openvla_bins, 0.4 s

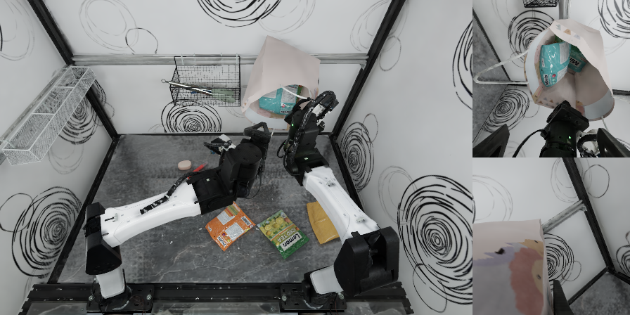R 231 -160 721, 40 -74 53, 81 56 16, 4. L 69 -51 651, 35 -64 68, 4 -71 -70, 88. Camera 879, 0 -64 -77

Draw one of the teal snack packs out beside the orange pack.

128 128 127 128 128 128 4 128 128 128 128 128 128 240
